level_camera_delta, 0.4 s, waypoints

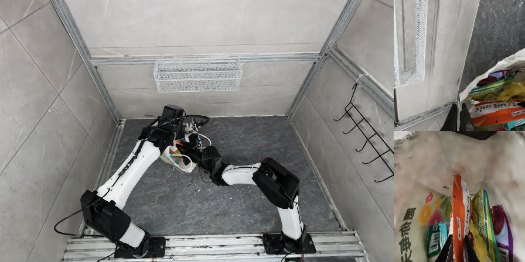R -88 691 488, -80 -1 61, 60 15 79, 12. L -88 580 530, 7 58 81, 22 78 -58, 3. Camera 903, -1 77 64, 100 1 0

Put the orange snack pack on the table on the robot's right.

R599425395481519486494 L501498501501500499497
